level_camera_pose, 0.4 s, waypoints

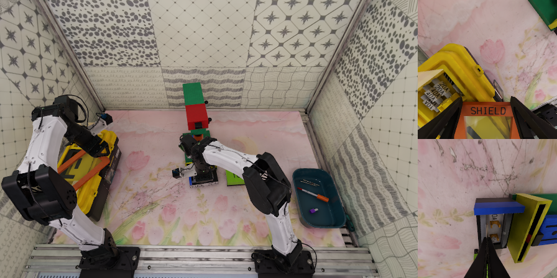R -32 817 420, -4 99 11, -17 -12 98, 2. L -423 681 474, 13 97 22, 81 2 -59, 79. Camera 883, 0 80 60, 100 0 0
R492704355496599511483488598002 L394670368513597522581502441079

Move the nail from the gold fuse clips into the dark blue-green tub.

R506698353495599514484486598000 L394672364515597519579500438079
